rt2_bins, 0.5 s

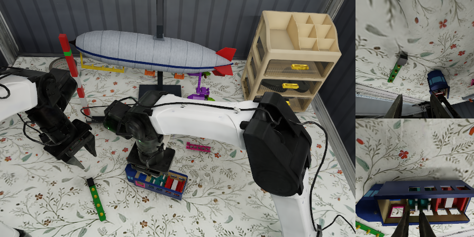R 209 21 61, 1 -4 -100, -34 -94 3, 11. L 231 190 95, -14 -34 -93, 79 -61 11, 36. Camera -122 2 696, 63 -6 -78, -4 -100 5

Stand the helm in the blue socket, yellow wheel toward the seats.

0 128 127 126 127 128 128 226 137 143 117 166 80 84 151
